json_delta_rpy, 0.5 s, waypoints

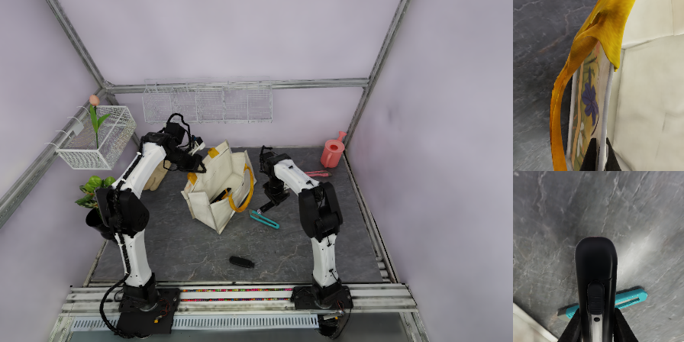R 352 -157 78, -3 0 -100, -80 -59 3, 27. L 439 144 190, 17 -50 -85, -37 -83 41, 5. Camera -124 -86 878, 63 1 -78, -1 -100 -2

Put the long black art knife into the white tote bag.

{"right": {"position": {"x": -4.1, "y": -2.8, "z": 19.6}, "rotation": {"roll": 0.2, "pitch": -0.8, "yaw": 0.0}, "grip": 0.00}, "left": {"position": {"x": 0.1, "y": 0.0, "z": 0.1}, "rotation": {"roll": 0.0, "pitch": -0.1, "yaw": 0.0}, "grip": 0.00}}
